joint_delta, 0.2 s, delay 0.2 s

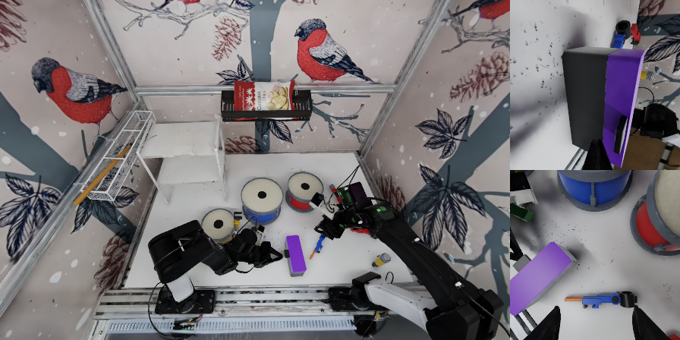R joints 19 60 53 -57 -15 -27, 215 -187 177, 31 38 -87, 76 -64 -1, 62. L joints -55 98 19 50 28 -76, 140 -35 57, 6 -90 -43, 4 -43 90, 0. Camera -124 59 879, 65 -1 -76, -1 -100 0

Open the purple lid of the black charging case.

R500500500500500500501 L465456590371465481500
